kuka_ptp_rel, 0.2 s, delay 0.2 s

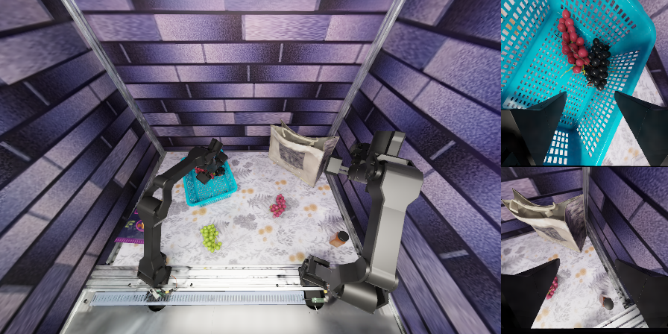R joints -21 75 103 -75 0 0, 281 -414 369, 64 -25 -73, -37 -93 0, 86. L joints -24 123 110 -56 -11 -75, 472 132 122, 40 4 -92, 74 -61 29, 72. Camera -52 -69 795, 64 0 -77, 1 -100 0

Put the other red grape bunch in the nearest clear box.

R: GRIP(86.0)
L: PTP_REL {A1 2.18, A2 2.25, A3 2.41, A4 -1.39, A5 -0.25, A6 -7.68}
L: GRIP(74.0)
